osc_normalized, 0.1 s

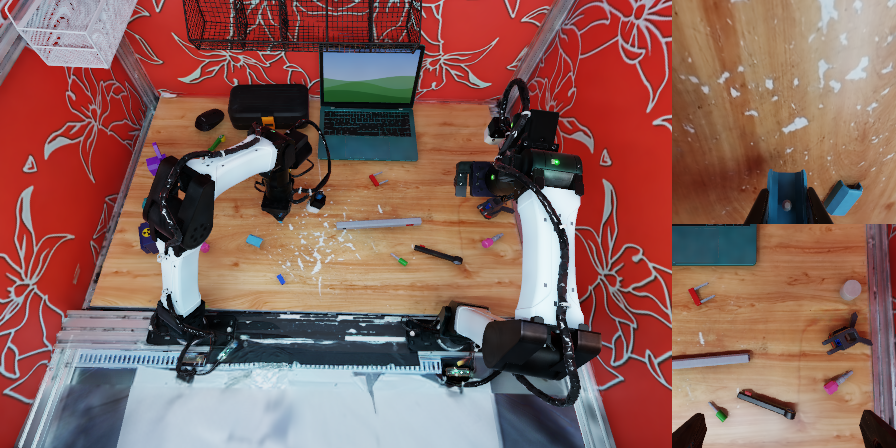R 270 -332 250, 51 0 -86, 0 -100 0, 96. L 294 117 50, -12 7 -99, -99 7 12, 24. Camera -154 -33 869, 46 0 -89, 2 -100 1

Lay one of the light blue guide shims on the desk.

[0.000, 0.000, 0.000, 0.000, 0.000, 0.000, -0.99, -0.005, -0.015, -0.002, -0.105, 0.023, -0.025, 0.55]
